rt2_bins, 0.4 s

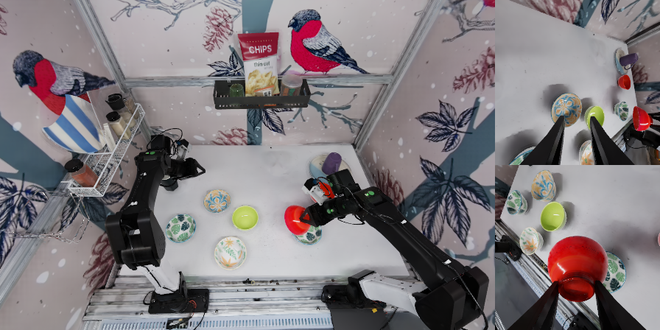R 223 -152 186, 20 51 -84, 51 -78 -36, 47. L 408 252 220, 42 -54 -73, -17 -83 52, 32. Camera -120 65 881, 65 -1 -76, -2 -100 -1

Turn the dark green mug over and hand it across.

0 130 123 122 100 137 128 141 148 159 119 157 127 132 163
